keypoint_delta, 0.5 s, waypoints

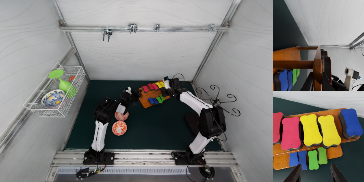R 235 702 617, -18 69 70, 97 -1 26, 47. L 37 734 639, 68 1 73, 4 -100 -2, 13. Camera 875, 0 75 66, 100 0 0

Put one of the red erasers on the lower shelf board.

R374534424475414547483416552 L500500500500508500501492499
